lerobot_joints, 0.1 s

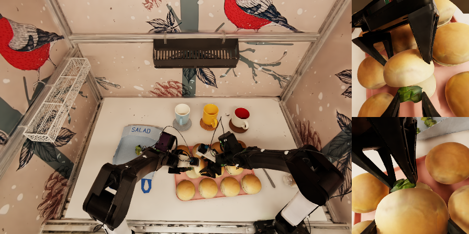R joints 29 98 44 0 -38 -26, 274 -32 62, 9 77 -64, 93 -29 -21, 70. L joints -31 100 55 -17 36 71, 278 25 75, 2 -69 -73, -93 25 -26, 29. Camera -74 108 897, 61 -5 -79, -10 -99 -1
{"right_j1.pos": 29.3, "right_j2.pos": 98.4, "right_j3.pos": 44.0, "right_j4.pos": 0.5, "right_j5.pos": -38.2, "right_j6.pos": -25.8, "right_grip.pos": 75, "left_j1.pos": -30.8, "left_j2.pos": 99.9, "left_j3.pos": 55.0, "left_j4.pos": -16.8, "left_j5.pos": 36.0, "left_j6.pos": 71.1, "left_grip.pos": 32}

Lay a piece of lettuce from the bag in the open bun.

{"right_j1.pos": 29.3, "right_j2.pos": 98.4, "right_j3.pos": 43.9, "right_j4.pos": 0.5, "right_j5.pos": -38.0, "right_j6.pos": -25.8, "right_grip.pos": 73, "left_j1.pos": -32.9, "left_j2.pos": 104.1, "left_j3.pos": 53.3, "left_j4.pos": -9.7, "left_j5.pos": 33.4, "left_j6.pos": 67.1, "left_grip.pos": 31}
